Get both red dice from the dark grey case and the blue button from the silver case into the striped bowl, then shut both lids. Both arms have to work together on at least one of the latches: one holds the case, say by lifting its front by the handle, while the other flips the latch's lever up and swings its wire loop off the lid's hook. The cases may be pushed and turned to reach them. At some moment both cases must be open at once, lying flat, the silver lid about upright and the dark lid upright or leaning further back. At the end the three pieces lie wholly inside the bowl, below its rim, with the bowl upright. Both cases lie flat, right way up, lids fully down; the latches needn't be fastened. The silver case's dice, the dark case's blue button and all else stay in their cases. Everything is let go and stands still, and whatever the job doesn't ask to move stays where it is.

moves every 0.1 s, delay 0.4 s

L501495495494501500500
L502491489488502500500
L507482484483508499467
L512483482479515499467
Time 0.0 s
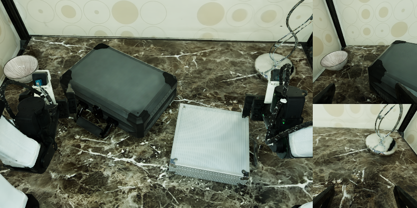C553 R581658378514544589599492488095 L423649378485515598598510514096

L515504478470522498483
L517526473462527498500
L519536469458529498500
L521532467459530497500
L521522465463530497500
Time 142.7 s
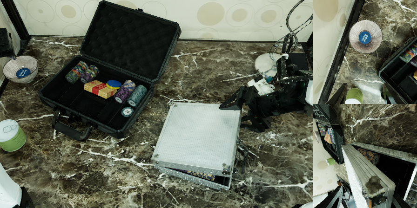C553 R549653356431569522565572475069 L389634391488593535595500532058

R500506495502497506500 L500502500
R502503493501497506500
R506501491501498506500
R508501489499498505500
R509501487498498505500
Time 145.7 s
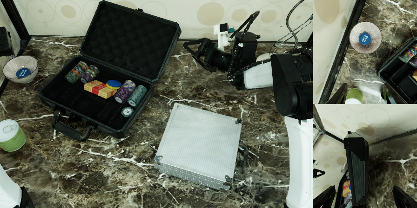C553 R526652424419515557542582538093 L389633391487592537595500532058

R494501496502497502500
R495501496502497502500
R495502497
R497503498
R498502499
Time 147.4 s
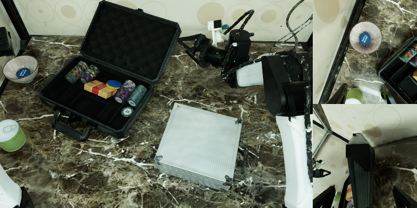C553 R520651428415508552534583543093 L389633391487592536595500532058

R491510514496504499500
R496501505501503496485
R498492497507503493485
R497482489515502488487
R496470483522501485495
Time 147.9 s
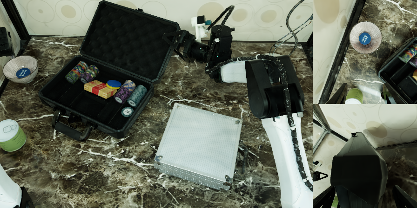C553 R508652434414508551534583544093 L389633391487592536595500532058

R493455479528499484495
R493446479532498483500
R492448476533496483500
R488444471536493483500
R483437467539490484500
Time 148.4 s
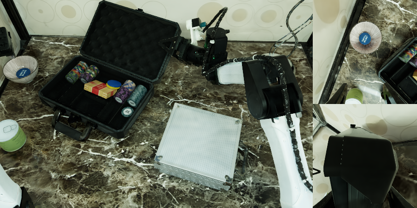C553 R505653431415512551542575551074 L389633391487592536595500532058

R479432463541488485500
R476432459542486485500
R474437454541485485500
R473445451540484485500
R471452449539483485500
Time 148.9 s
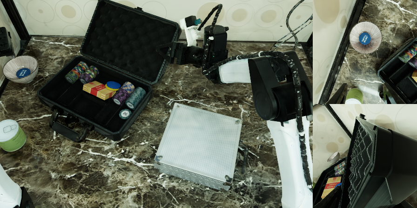C553 R504650424417521552555548568073 L389633391487592536595500532058

R471462448538483485500
R471470447536483485500
R473479446534484483500
R475487448532485482500
R478495451530487480500
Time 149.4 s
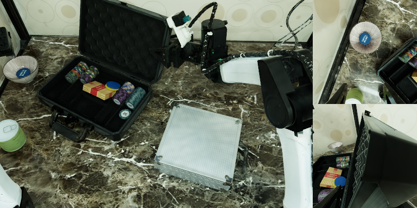C553 R499638412416520550552506585073 L389633391487592536595500532058

R483501456528489479500
R487508461527491478505
R489512465526492477505
R492517469525493476508
R494519472525493476506
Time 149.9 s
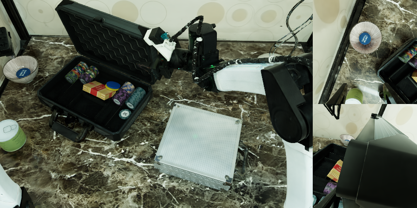C553 R487633396412521542533463587072 L389633391487592536595500532058

R496521474524492476511
R496519477524492476508
R499512484523493480500
R500507489521494483500
R500505492520494486500
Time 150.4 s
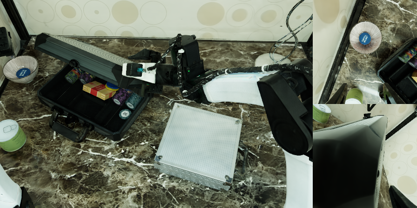C553 R478641382413534536505434575083 L389633391487592536595500532058

R500507494518494487500
R500508495518494488500
R499511495518493489500
R498513495517493491500
R499512496517493493500
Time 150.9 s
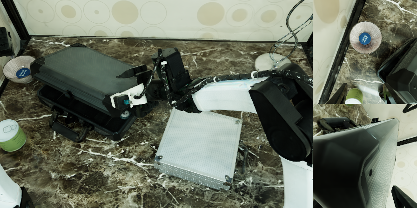C553 R473650373419548533478422558089 L389633391487592536595500532058

R500508497514494496500
R500501499513495498500
R504501500509498499500
R507501499506500499500
R512501498504501500500
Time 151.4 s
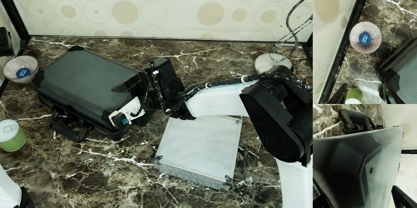C553 R472657369422554533461418541089 L389633391487592536595500532058

R516500496
R520500494
R522501492499502497500
R525500490497502496500
R529500489497502496500
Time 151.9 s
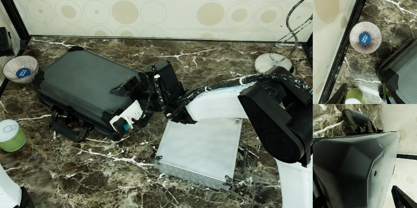C553 R471657369420550534459414532089 L389633391487592536595500532058

R535496489495504495500
R539493489495507495500
R547477488491518497500
R554463485488529499500
R554456484485534501500
